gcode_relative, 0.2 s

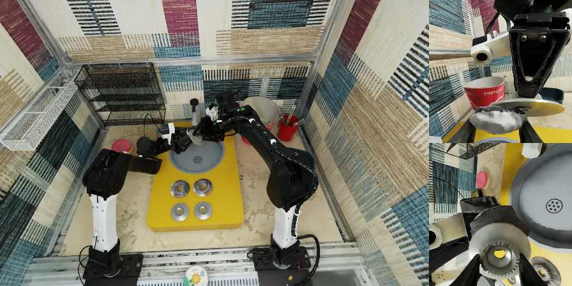R 397 -23 256, 24 72 -65, 12 -69 -72, 42. L 426 11 235, 20 -94 26, -96 -25 -16, 45. Camera -147 -75 853, 64 -1 -77, -4 -100 -2

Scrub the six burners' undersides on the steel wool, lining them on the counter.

T1 G91 G1 X13.1 Y-6.3 Z-8.5 A0.1 B0.2 C-0.1 S27.8
T2 G91 G1 X1.1 Y-0.2 Z1.1 A-0.2 B-0.5 C0.1 S40.5
